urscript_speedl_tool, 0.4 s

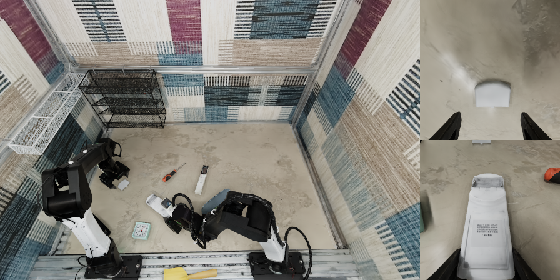R -184 875 305, -69 56 46, 56 1 83, 54. L -434 842 446, 0 100 0, 53 0 84, 68. Camera 890, -1 77 64, 100 1 0

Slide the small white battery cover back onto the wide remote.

speedl(in_tool([0.000, 0.000, 0.000, 0.00, 0.00, 0.00]), a=5) # right
rq_move(155) # right
speedl(in_tool([0.001, -0.001, 0.000, 0.00, 0.00, 0.00]), a=5) # left
rq_move(67) # left
